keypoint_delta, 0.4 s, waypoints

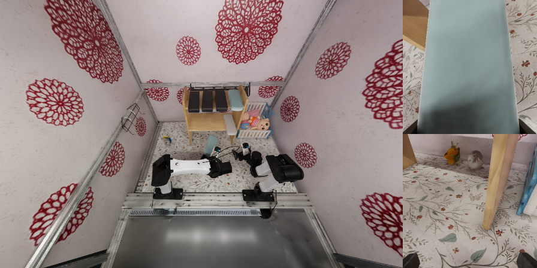R 277 792 476, -41 28 87, 90 1 43, 91. L 30 712 356, -12 63 77, 88 43 -21, 75. Camera 878, -2 78 63, 100 2 0

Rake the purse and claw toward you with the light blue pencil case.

R500500500500500500500500500 L476538504450463528535478513
